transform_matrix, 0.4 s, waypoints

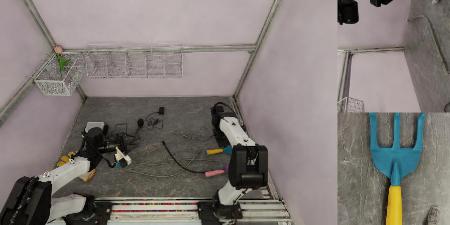R 302 -364 109, 6 -34 -94, -99 -17 0, 46. L 266 91 188, 30 -94 -18, -7 17 -98, 59. Camera -121 -73 878, 64 0 -77, 0 -100 -1
right matrix: 0.160 -0.985 0.061 0.302 -0.925 -0.172 -0.338 -0.364 0.344 -0.002 -0.939 0.109; gripper: 0.046
left matrix: -0.952 -0.067 0.299 0.266 -0.307 0.169 -0.937 0.091 0.012 -0.983 -0.181 0.188; gripper: 0.059

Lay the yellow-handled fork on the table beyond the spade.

right matrix: 0.159 -0.986 0.048 0.293 -0.928 -0.166 -0.335 -0.363 0.338 0.009 -0.941 0.141
left matrix: -0.952 -0.066 0.300 0.266 -0.307 0.168 -0.937 0.091 0.011 -0.984 -0.180 0.188; gripper: 0.060
